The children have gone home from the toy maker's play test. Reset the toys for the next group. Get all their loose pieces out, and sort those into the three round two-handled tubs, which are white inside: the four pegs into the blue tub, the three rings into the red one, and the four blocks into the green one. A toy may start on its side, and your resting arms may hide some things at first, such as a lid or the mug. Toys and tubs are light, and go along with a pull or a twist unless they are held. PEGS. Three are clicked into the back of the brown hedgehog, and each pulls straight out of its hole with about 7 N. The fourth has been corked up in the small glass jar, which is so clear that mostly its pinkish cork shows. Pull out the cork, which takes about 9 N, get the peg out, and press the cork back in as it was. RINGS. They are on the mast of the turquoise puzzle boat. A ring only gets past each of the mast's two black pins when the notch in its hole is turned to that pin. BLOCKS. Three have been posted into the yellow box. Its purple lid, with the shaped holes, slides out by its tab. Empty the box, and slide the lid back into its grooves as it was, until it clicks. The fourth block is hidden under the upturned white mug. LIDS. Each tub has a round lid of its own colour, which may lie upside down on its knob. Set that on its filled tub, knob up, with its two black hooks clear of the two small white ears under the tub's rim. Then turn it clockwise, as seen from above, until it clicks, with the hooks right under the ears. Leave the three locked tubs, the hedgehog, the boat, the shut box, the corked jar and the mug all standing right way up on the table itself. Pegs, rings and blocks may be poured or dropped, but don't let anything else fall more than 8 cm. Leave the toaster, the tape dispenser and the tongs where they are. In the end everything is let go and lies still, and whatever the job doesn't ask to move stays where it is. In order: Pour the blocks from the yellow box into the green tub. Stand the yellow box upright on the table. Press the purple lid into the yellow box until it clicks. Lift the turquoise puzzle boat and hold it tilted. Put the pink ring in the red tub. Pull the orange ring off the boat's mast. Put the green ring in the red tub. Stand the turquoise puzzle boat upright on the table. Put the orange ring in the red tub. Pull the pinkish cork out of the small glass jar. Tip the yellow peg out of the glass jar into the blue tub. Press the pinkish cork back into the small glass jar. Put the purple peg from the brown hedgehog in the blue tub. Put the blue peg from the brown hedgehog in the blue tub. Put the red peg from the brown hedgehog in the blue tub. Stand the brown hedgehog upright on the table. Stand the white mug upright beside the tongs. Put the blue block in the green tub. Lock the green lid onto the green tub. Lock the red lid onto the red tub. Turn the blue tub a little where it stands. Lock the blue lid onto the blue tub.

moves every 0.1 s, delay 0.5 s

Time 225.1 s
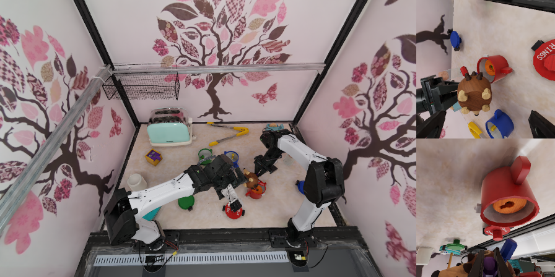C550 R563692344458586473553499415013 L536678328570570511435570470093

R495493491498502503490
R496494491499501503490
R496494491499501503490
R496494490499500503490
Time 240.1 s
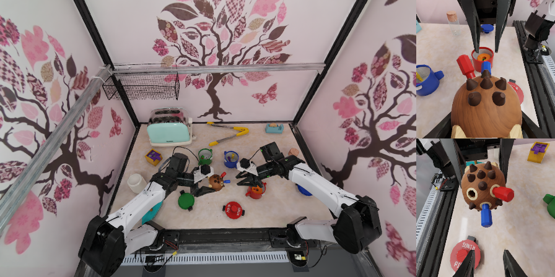C550 R534674335417555487490509599033 L510679331591541508511495401064

R496486496504497505500
R497490497503498504500
R498496499
hold
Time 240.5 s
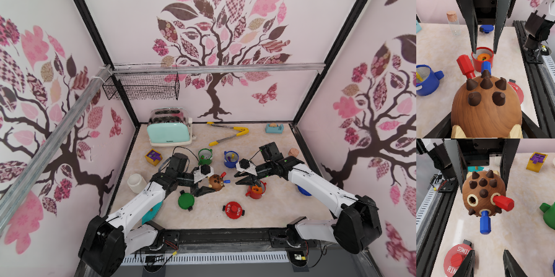C550 R533672335416553488489504599033 L510679331591541508511495401064

hold
hold
hold
R494508500499501497500
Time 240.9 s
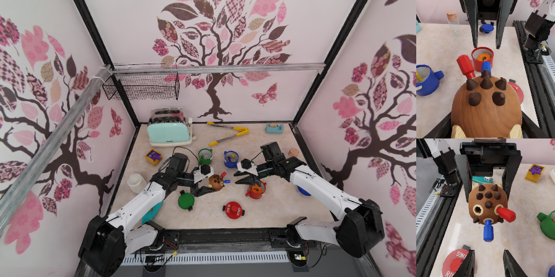C550 R532669334414549488486500599033 L510679331591541508511495401064

R488515501498502495500
R482519501498502495500
R479522504498503495500
R481519506499504497500
R484515507501503498500
